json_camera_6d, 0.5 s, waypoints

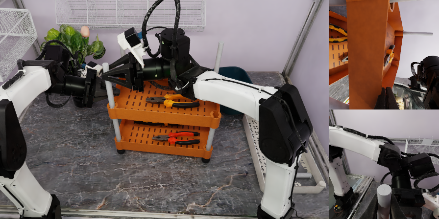R -148 -92 662, -98 12 -14, -18 -69 70, 15. L -148 -52 772, 94 13 32, 31 -69 -66, 0. Camera 768, 1 -69 -72
{"right": {"position": [-0.148, -0.092, 0.662], "rotation": [0.011, -0.709, -0.705, -0.183, -0.695, 0.695], "gripper": 0.015}, "left": {"position": [-0.148, -0.052, 0.772], "rotation": [-0.135, -0.716, 0.685, 0.312, -0.687, -0.657], "gripper": 0.000}}

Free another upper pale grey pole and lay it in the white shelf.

{"right": {"position": [-0.128, -0.127, 0.593], "rotation": [0.174, -0.562, -0.809, -0.180, -0.826, 0.535], "gripper": 0.000}, "left": {"position": [-0.150, -0.044, 0.780], "rotation": [-0.152, -0.689, 0.709, 0.339, -0.710, -0.617], "gripper": 0.000}}
